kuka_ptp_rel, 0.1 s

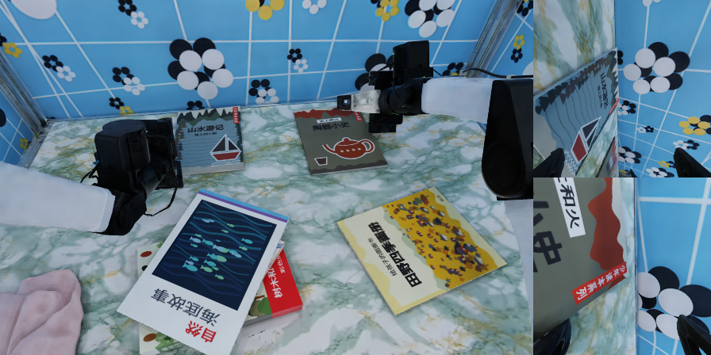R joints 0 145 114 -10 -4 -87, 662 -293 47, 76 6 -64, 65 -5 76, 93. L joints -16 115 55 40 -7 -95, 516 175 97, 93 -14 -35, 35 -1 94, 93. Camera 21 3 542, 65 -2 -76, -7 -100 -3

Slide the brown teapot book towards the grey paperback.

R: PTP_REL {A1 1.06, A2 1.35, A3 2.55, A4 -1.17, A5 0.65, A6 0.57}
R: GRIP(92.9)
L: GRIP(92.8)
